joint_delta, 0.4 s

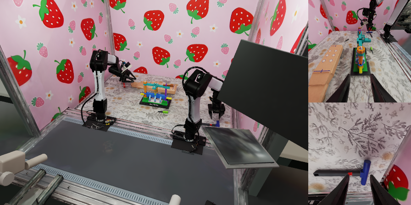R joints -32 80 48 -52 4 -43, 195 -440 58, 5 -10 -99, 18 -98 11, 48. L joints 7 107 77 -80 69 111, 309 188 177, 0 -94 -33, -100 0 0, 44. Camera -871 -350 872, 78 25 -58, 30 -95 0

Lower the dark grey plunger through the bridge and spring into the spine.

R456558551468478487501 L500500500500500498501
